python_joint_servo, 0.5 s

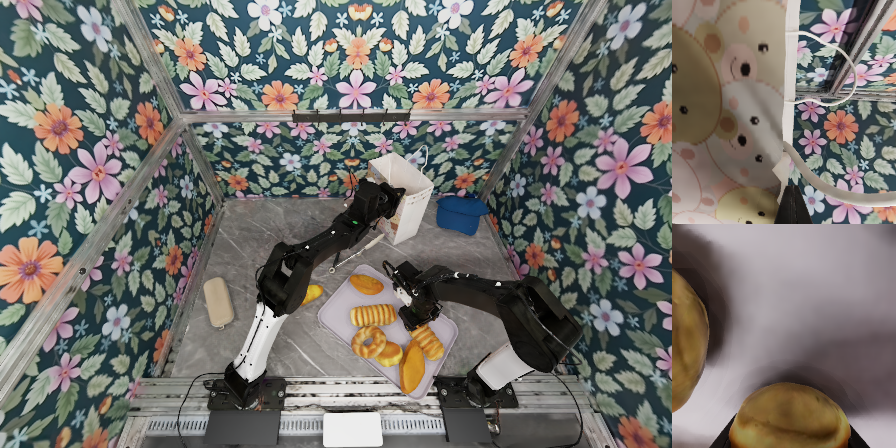R joints 34 92 46 -48 -1 7, 186 -178 22, -8 -3 -100, 45 -89 -1, 53. L joints -38 131 109 18 10 -90, 515 -144 275, 66 -75 -8, 6 -6 100, 0. Camera -115 62 881, 63 0 -77, -1 -100 -1
right.servo_j([0.600, 1.604, 0.810, -0.846, -0.024, 0.130])
right.gripper.move(0.053)
left.servo_j([-0.664, 2.285, 1.897, 0.314, 0.168, -1.572])
left.gripper.move(0.000)

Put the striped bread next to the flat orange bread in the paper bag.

right.servo_j([0.597, 1.507, 0.941, -1.054, -0.027, 0.125])
right.gripper.move(0.049)
left.servo_j([-0.661, 2.291, 1.907, 0.292, 0.179, -1.569])
left.gripper.move(0.001)
